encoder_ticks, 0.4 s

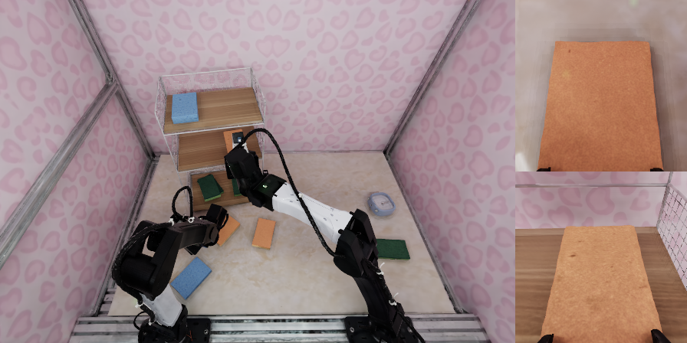R joints 52 127 120 -12 37 12, 469 121 289, 93 21 -29, 22 -97 0, 54. L joints -19 97 42 -24 -41 -74, 299 316 19, 33 58 -75, 86 -51 -2, 54. Camera -113 57 894, 64 0 -77, -1 -100 -1
2637,3491,3409,1906,2469,2183,54,1829,3155,2528,1771,1582,1211,54

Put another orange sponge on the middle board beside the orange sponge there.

2621,3538,3448,1900,2478,2188,14,1827,3113,2554,1721,1554,1208,13
